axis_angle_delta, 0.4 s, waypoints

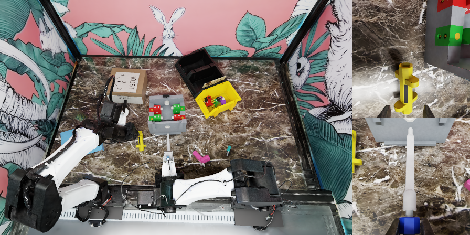R 107 38 72, 76 6 -65, 7 -100 0, 21. L 236 196 83, 29 -34 -90, 8 -92 37, 35. Camera -97 6 875, 47 1 -88, 2 -100 0

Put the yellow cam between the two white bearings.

right position: 0.0 0.0 0.0; rotation: -0.85 0.53 -0.02 0.1; gripper: 0.0
left position: -1.6 0.0 -0.6; rotation: -0.18 0.98 -0.03 3.5; gripper: 3.4
